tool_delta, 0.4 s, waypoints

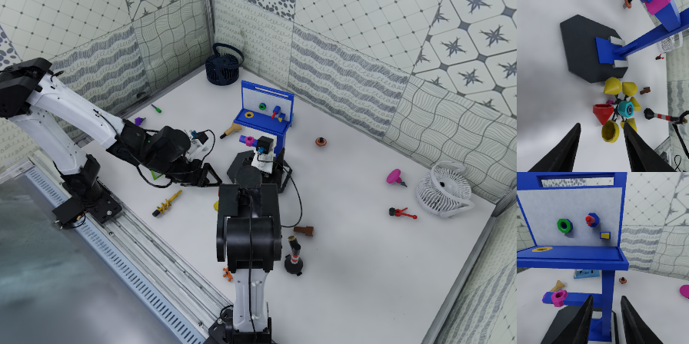R 43 681 602, 38 0 92, 92 0 -38, 34. L -128 779 572, 70 71 10, 66 -59 -46, 56. Camera 856, 0 79 62, 100 0 0

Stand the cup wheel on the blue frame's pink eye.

R500500500499499499501 L501506503501502500501
